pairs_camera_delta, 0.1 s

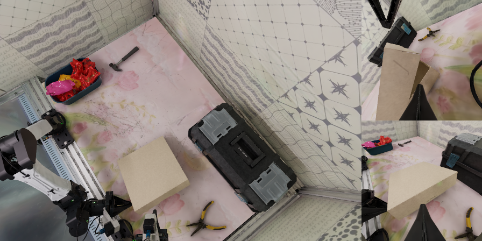R -91 328 703, -1 -68 73, 100 -1 0, 0. L -208 336 802, 94 3 35, -18 89 41, 0. Camera 938, 1 -26 -96

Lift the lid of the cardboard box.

R: rotation rx=+0.0 ry=+0.1 rz=+0.0 | L: position x=+4 y=-1 z=-12 rotation rx=-1.5 ry=+1.2 rz=-1.0 grip=+1
